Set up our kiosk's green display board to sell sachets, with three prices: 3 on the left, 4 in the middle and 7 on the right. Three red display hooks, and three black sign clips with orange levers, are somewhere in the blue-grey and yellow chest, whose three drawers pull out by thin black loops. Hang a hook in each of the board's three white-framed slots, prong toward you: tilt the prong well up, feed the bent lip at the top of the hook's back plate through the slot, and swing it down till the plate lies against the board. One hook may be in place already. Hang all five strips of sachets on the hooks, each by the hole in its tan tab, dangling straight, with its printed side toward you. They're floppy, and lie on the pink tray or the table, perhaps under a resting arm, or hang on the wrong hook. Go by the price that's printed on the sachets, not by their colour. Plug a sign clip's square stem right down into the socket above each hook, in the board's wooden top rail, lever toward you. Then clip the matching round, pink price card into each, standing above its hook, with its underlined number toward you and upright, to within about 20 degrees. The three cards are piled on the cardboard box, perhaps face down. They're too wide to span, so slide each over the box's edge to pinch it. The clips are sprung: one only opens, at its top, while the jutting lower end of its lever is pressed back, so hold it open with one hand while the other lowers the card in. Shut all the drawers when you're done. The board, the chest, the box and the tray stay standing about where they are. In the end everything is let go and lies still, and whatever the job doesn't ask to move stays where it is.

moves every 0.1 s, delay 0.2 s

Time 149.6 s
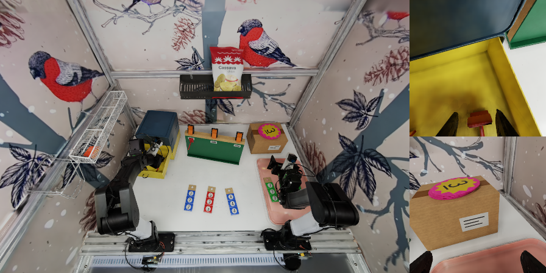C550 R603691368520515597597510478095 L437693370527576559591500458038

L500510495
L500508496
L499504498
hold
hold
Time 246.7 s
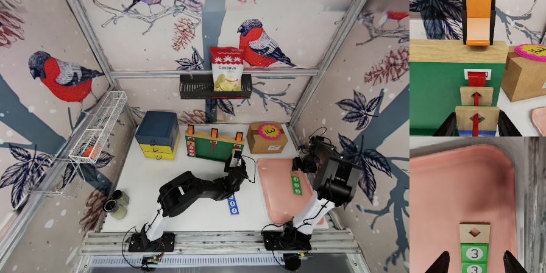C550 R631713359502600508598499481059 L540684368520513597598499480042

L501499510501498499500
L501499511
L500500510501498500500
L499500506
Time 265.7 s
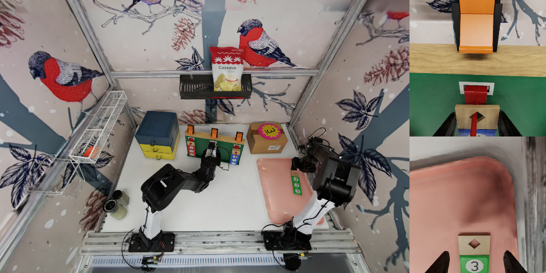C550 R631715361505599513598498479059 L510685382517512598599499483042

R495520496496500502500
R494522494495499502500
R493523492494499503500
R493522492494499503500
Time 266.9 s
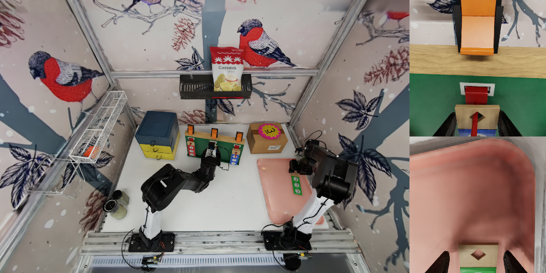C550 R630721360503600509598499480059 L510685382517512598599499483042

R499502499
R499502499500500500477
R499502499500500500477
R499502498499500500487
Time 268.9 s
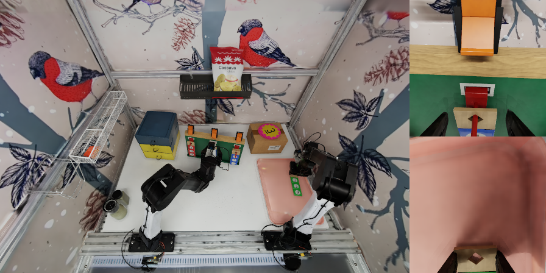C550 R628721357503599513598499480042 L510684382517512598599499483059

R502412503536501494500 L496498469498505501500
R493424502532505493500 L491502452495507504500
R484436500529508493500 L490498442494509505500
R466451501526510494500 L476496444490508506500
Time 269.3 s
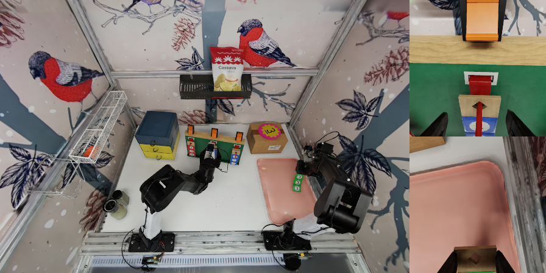C550 R628699354510591540598499478042 L508687378518514597598501482059

R454460503524512494500 L461501449486506509500
R445465504524512494500 L450502455484504509500
R445466505524512494500 L444505458482503510500
R448465506525512495500 L444508459481503510500
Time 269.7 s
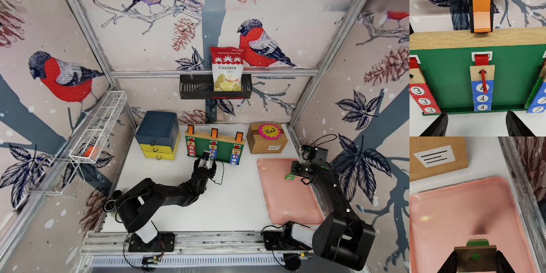C550 R613689351516581556597498475042 L501682362524521595597503475059

R450464507526512496500 L445511457480504510500
R450463508527512498500 L448513454479507509500
R448462508528512500500 L450514452478508509500
R442461508529510501500 L454511450479511507500
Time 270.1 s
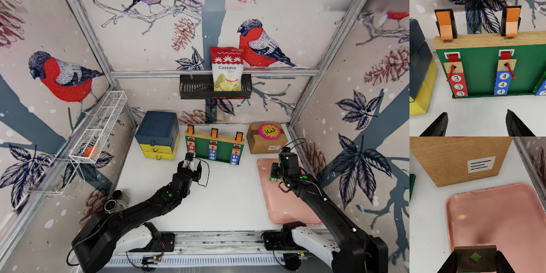C550 R589686350519571568597495477042 L483673352523529593597503475059

R435463509528509503500 L459504450480513505500
R427463511527506504500 L465489455486514502500
R422459514528504506500 L471479458490515499500
R419461518527503507500 L478481463493515499500
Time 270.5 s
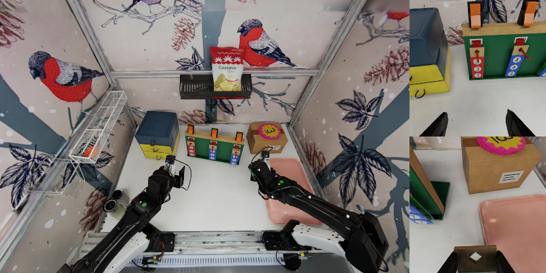C550 R565684350520558579598492481042 L465667342524539589596501473059

R418466519526502507500 L484483468495515499500
R419471520524502506500 L491489471496515500500
R419474520523502505500 L494489472497514500500
R419473519522502504500 L496488473499514500500
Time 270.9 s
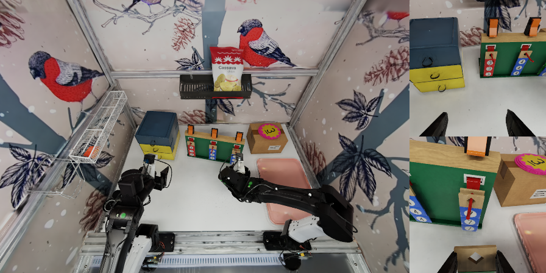C550 R537683352516543589599491487042 L450656335525539589596499474059

R419473519522501503500 L496488475499512500500
R419472517521501502500 L483487483498503500500
R419472517520501502500 L471486490498495500500
R420474516519502502500 L482492494499497499500
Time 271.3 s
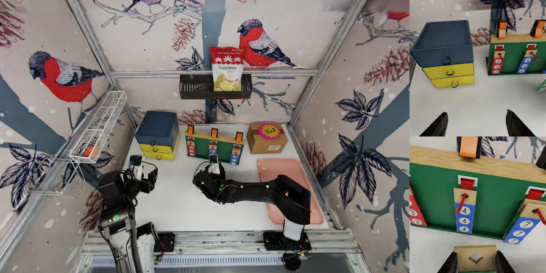C550 R506685357512527596599489490042 L439649329521540589597501477059

R422476514518501502500 L500498495
R438481519515503504500 L515503494500508498500
R453485524512504506500 L515502494500507498500
R478484529508507508500 L514501495500506499500
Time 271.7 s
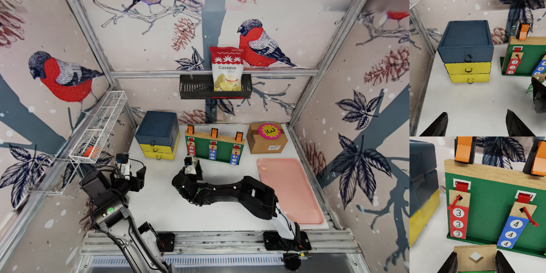C550 R482686361510514599599487492042 L431647329513541590599502485059

R496482532505508510500 L513501496500505499500
R506480525504507509500 L510500496500503499500
R507481518503505508500 L507500497
R503485509503503506500 L503500498
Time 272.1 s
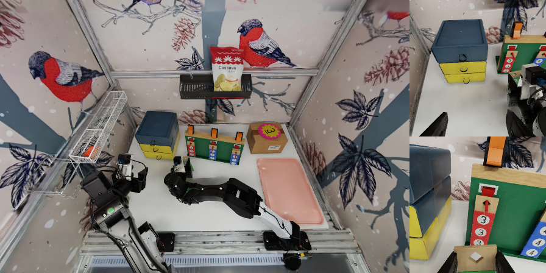C550 R472688368512508599599489489042 L433647328516541590598501481059

R499486503503502506500
R498486502503502506500
R498486502503501506500
R499487502502501505500
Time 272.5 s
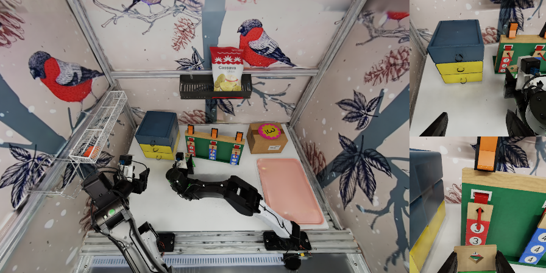C550 R475687371515508599599491486042 L434647328518541589598500480059

R499490501502501504500
R500493501
R500495500
R500499500
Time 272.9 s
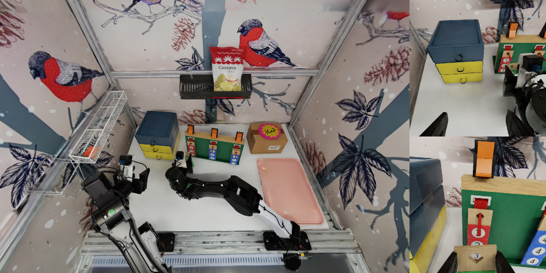C550 R474684372516506599599495484042 L434647328518541589598500480059

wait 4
R501499503
R503497505500501500500
R503497506
R504497509500501501500
R504499511500502501500
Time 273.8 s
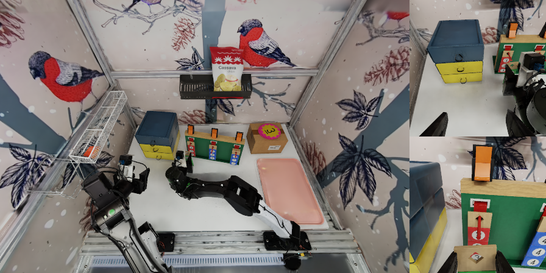C550 R474683372516506599599497484042 L434647328518541589598500480059

R504501512
R504502510
R503506507
R502507504
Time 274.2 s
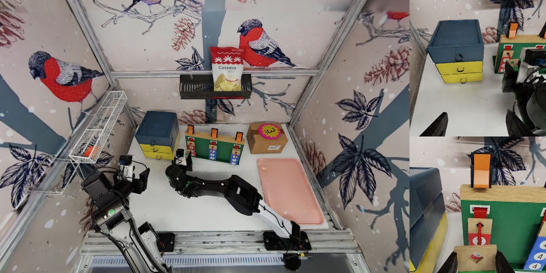C550 R475681374518505598598500482042 L434647328518541589598500480059

R502508504
R501507503
R501507503
R501507502
R500505502
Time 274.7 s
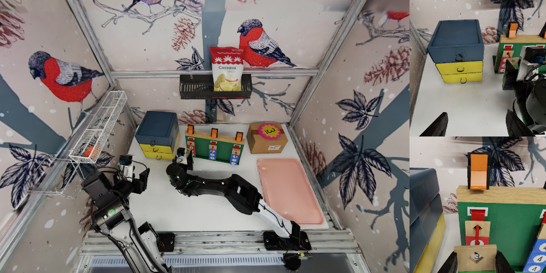C550 R475681375518505598598499482042 L434647328518541589598500480059

R500503501
hold
hold
R500501504500500501500
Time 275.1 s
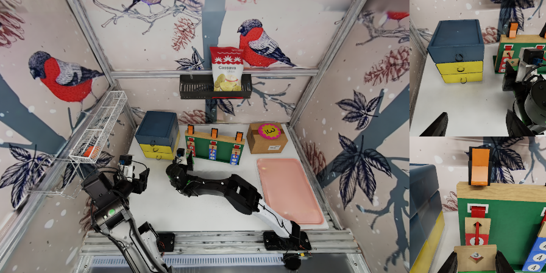C550 R475682375518506598598497482042 L434647328518541589598501480059

R501501506500501501500
R501501505
R500500506
R500499506501501502500
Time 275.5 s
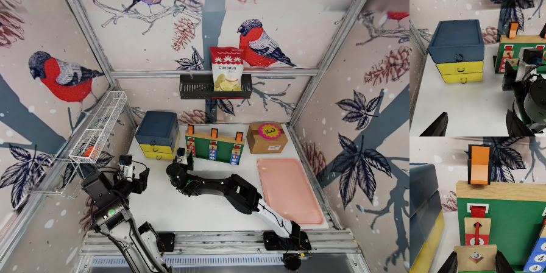C550 R475683376519506598598498482042 L434647328518541589598501480060

R500500506
R501501508
R501501508501502502500
R500500507
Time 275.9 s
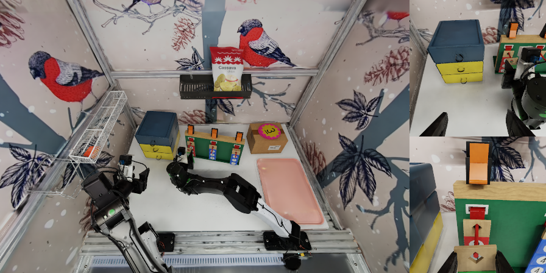C550 R476684378520506598598498480042 L434647328518541589598501480060

R500499508501502502500
R501499508
R501498508501502502500
R502499509501502502500
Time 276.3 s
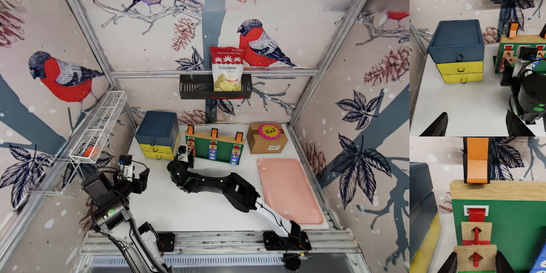C550 R476685380521506598598500479042 L434647328518541589598501480060

R501498507
R501498507501502502500
R501498507
R501498508502502502500
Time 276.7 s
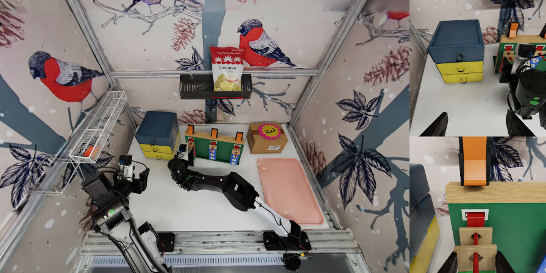C550 R477685383523505597597501477042 L434647328518541589598501480060

R501499508502502502500
R501498508502502502500
R501498505
R500498502
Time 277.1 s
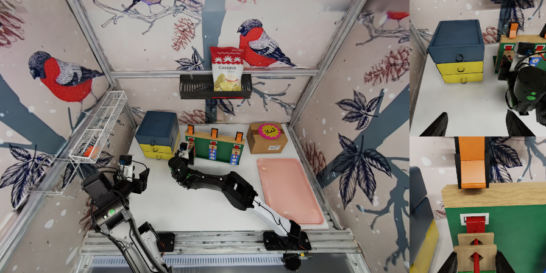C550 R477685386525504597597504475042 L434647328518541589598501480060

R499497500
R499497500
R499497500
R500498500
R500498500
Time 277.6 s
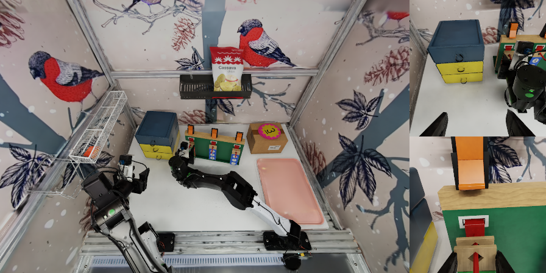C550 R478685387525504597597504475042 L434647328518541589598501480060

R500498500
R500498500
hold
hold
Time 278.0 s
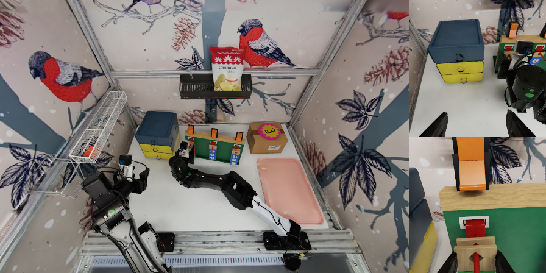C550 R478685387525504597597504475042 L434647328518541589598501480060

hold
hold
R501499499500500500519
R501499500500500500519
R501500500500500500512
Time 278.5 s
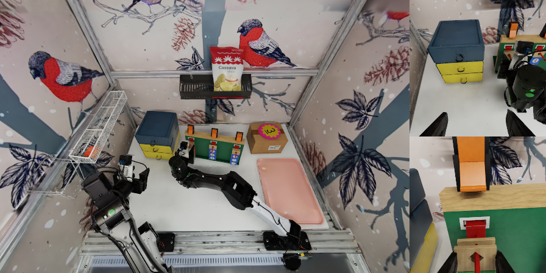C550 R477685387525504597597504475044 L434647328518541589598501480060

hold
hold
hold
hold
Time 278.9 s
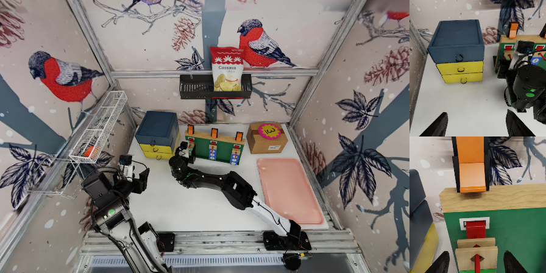C550 R477684387525504597597505475060 L434647328518541589598501480060

hold
R498499488499498498500
R495497478498496497500
R494495465497494496500
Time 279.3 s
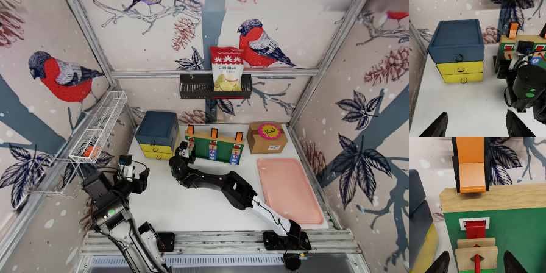C550 R478685387525504597597504475060 L434647328518541589598501480060

R490482455497492499500
R500472453497495505500
R513470457497499510500
R532472465496504513512
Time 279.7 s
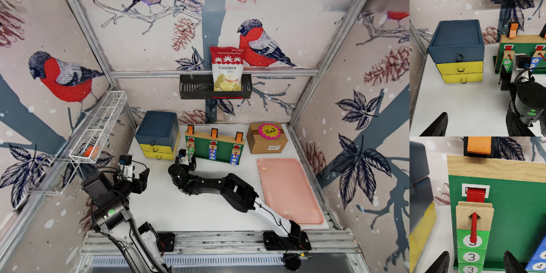C550 R477691377520507598598493481060 L434647328518541589598501480060

R545476470495507514511
R550477472494509515513
R551477471494509515508
R551477468494509516512
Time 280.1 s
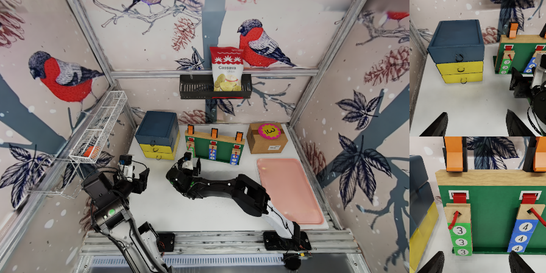C550 R484684367520514597598503479072 L434647328518541589598501480060

R552478466493508516508
R552478468492508521514
R553479471490508525510
R555484485488507530506
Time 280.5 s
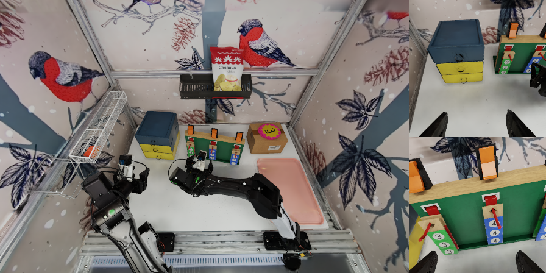C550 R497677360525523594594519471087 L434647328518541589598501480060

R558489497486506532500
R566496508485506532500
R569498514484507531500
R567501512484505531500
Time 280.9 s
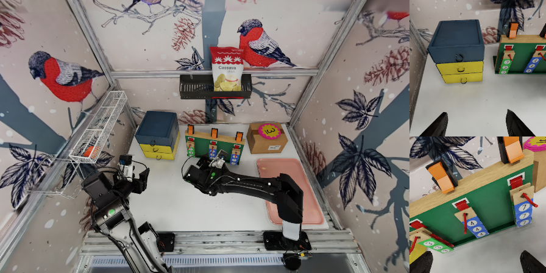C550 R514672356523540589583539461095 L434647328518541589598501480060

R563503510484504530500
R562503509484502531500
R560502509485502531500
R557501516488501530500
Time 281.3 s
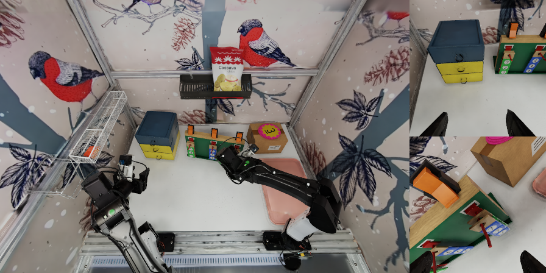C550 R541672362519558579563555444095 L434647328518541589598501480060

R552500522491500528500
R547509534492500525500
R542516543493500523500
R539523548492501522500
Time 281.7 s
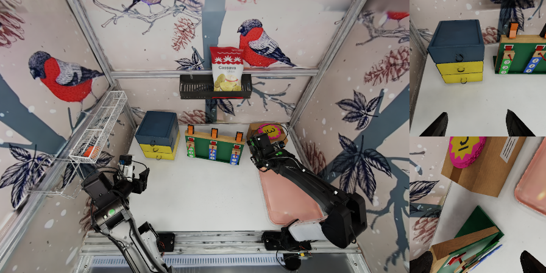C550 R570673371509571569534563430095 L434647328518541589598501480060

R537524551492502521500
R538519552494503519500
R540515552496504518500
R532512547498504512500
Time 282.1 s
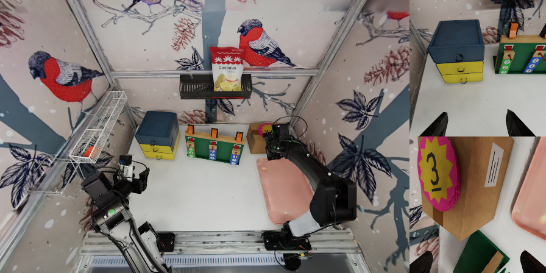C550 R588684387502580560513559421095 L434647328518541589598501480060

R523513541500503507500
R507514529499500504500
R497514523499499502500
R495507515
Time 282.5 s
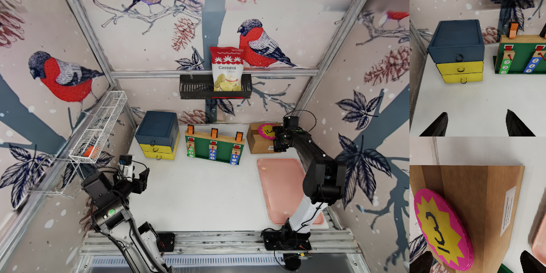C550 R600690400499582558502558418095 L434647328518541589598501480060

R496501509
R495496506
R495494506
R495494505
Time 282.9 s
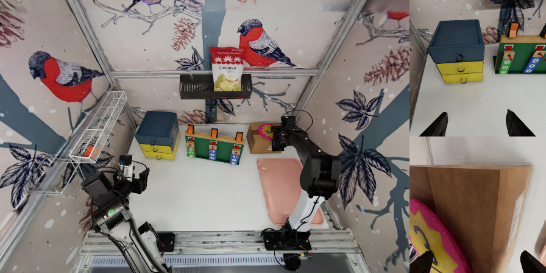C550 R600694403499583556502556417095 L434647328518541589598501480060

R496494505
R496496504
R496499502
R497501500
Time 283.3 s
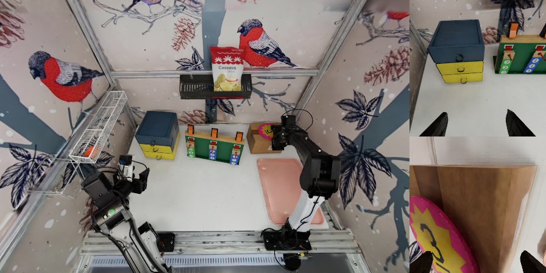C550 R600692404499582558503558418095 L434647328518541589598501480060

R498502500
R499502499
hold
hold
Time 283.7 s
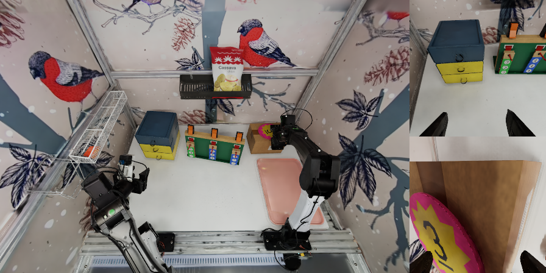C550 R599692404498582558502558418095 L434647328518541589598501480060

hold
R500504500
R501508500
R502509497
R504510494
R505509488
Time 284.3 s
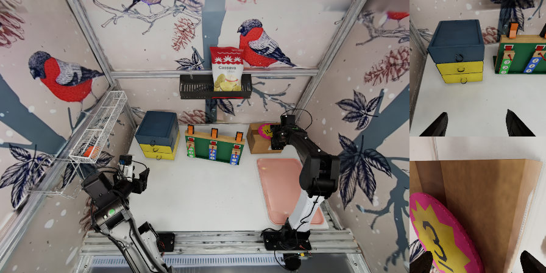C550 R599692405498581558502558419095 L434647328518541589598501480060

R506504486
R506499483
R507499478
R508499475
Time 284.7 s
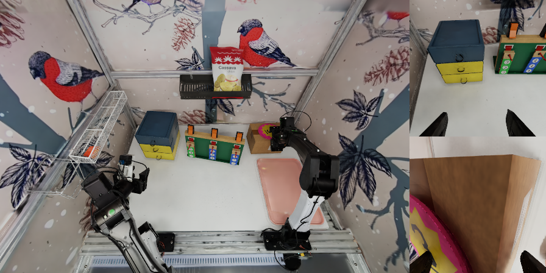C550 R599695404497581559502559419095 L434647328518541589598501480060

R508499474
R507499479
R506499484
R505499489
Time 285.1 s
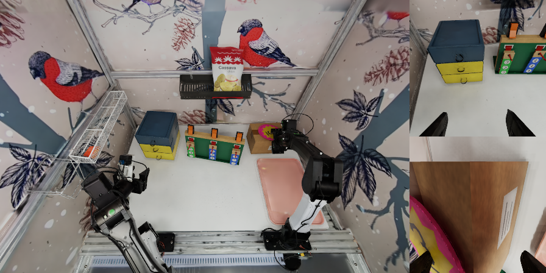C550 R600695399497581559502559419095 L434647328518541589598501480060

R504499489
R504499491
R503499494
R502499497
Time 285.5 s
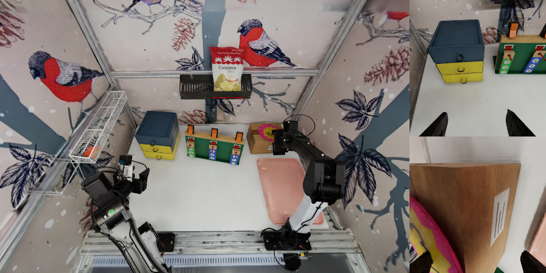C550 R600695397497581558502558419095 L434647328518541589598501480060

hold
hold
hold
hold
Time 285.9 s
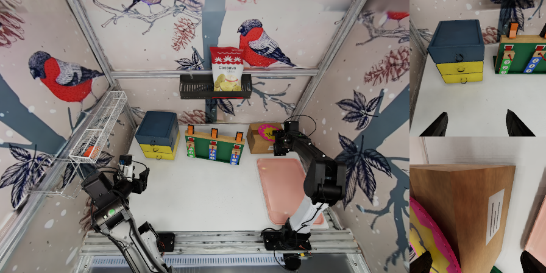C550 R601695396497582557503558418095 L434647328518541589598501480060

hold
R501498497
R502497494
R503498491
R504498490
R504498491
R504497492
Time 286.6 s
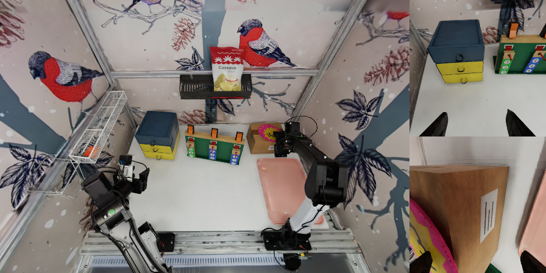C550 R602694393497582557502557418095 L434647328518541589598501480060

R503498493
R502498494
R500497497
R499497501
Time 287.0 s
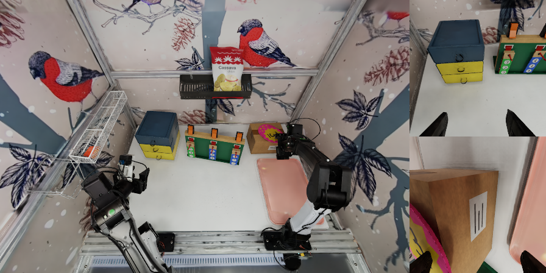C550 R603694389498583556502556417095 L434647328518541589598501480060

R498498503
R498498504
R498497504
R498497504503499501500
R499497504
R499498504
R500497504
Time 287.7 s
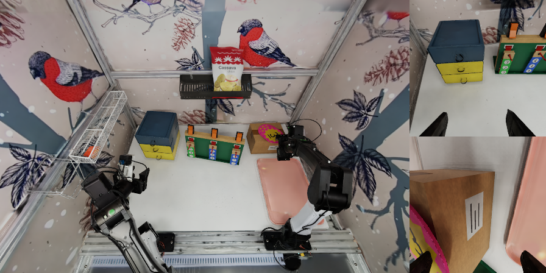C550 R604694388498583556502556417095 L434647328518541589598501480060

R500498503
R500498502
hold
hold
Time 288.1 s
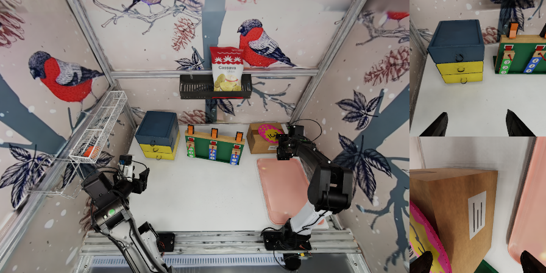C550 R603694389497582558503558418095 L434647328518541589598501480060

hold
R496490502501497500500
R492479504502493501500
R488468511513483503500
R486458519524474504500
R490466513530467505500
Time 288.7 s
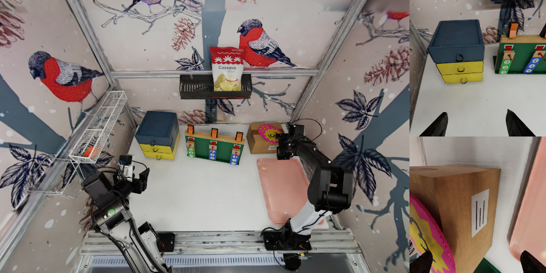C550 R602692389495581559505559420095 L434647328518541589598501480060

R491476507533463505500
R493489499532463506500
R492490497532463507500
R496487500533466508500
